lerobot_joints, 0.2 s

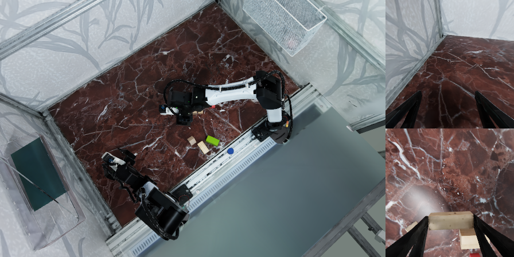R joints 49 112 83 -39 -1 -5, 295 41 74, 24 30 -92, 81 -58 2, 74. L joints 17 77 7 47 0 0, 312 395 70, 88 26 -39, 28 -96 0, 92. Camera -10 188 1064, 21 -16 -96, -60 -80 0
{"right_j1.pos": 49.4, "right_j2.pos": 111.6, "right_j3.pos": 83.4, "right_j4.pos": -39.1, "right_j5.pos": -0.9, "right_j6.pos": -5.2, "right_grip.pos": 80, "left_j1.pos": 17.0, "left_j2.pos": 76.9, "left_j3.pos": 7.0, "left_j4.pos": 47.2, "left_j5.pos": -0.3, "left_j6.pos": 0.3, "left_grip.pos": 100}

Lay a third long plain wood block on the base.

{"right_j1.pos": 45.6, "right_j2.pos": 102.3, "right_j3.pos": 75.8, "right_j4.pos": -39.6, "right_j5.pos": -3.7, "right_j6.pos": -9.1, "right_grip.pos": 68, "left_j1.pos": 17.0, "left_j2.pos": 76.9, "left_j3.pos": 7.0, "left_j4.pos": 47.2, "left_j5.pos": -0.3, "left_j6.pos": 0.3, "left_grip.pos": 100}
